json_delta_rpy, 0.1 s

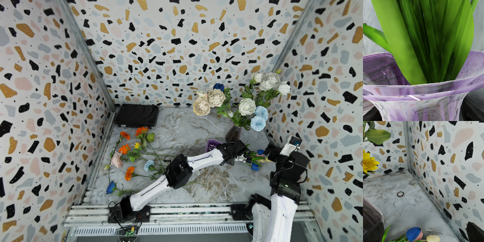R 224 -431 265, 85 -46 -25, -47 -88 1, 93. L 312 -266 49, 52 -40 -76, -73 26 -63, 80. Camera -130 61 881, 64 -2 -76, -2 -100 1

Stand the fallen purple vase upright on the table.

{"left": {"position": {"x": -0.1, "y": 0.2, "z": -0.4}, "grip": 0.67}}
